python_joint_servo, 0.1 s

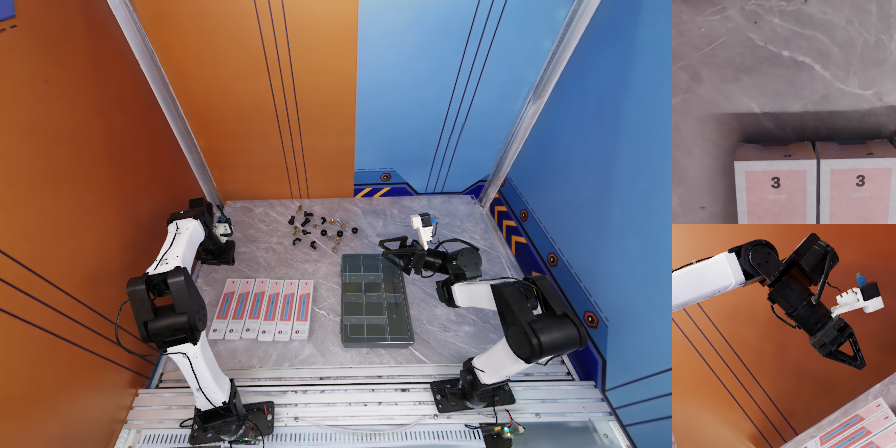R joints 6 89 29 88 -65 62, 297 -118 271, 26 95 19, 81 -11 -57, 89. L joints 8 111 98 -65 4 16, 409 354 132, 19 -2 -98, -14 -99 -1, 37. Camera -123 35 847, 67 -4 -74, -10 -99 -3
right.servo_j([0.102, 1.547, 0.513, 1.529, -1.142, 1.082])
right.gripper.move(0.089)
left.servo_j([0.137, 1.945, 1.705, -1.134, 0.062, 0.285])
left.gripper.move(0.037)

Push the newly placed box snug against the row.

right.gripper.move(0.090)
left.servo_j([0.191, 1.727, 1.453, -0.867, 0.168, 0.313])
left.gripper.move(0.038)
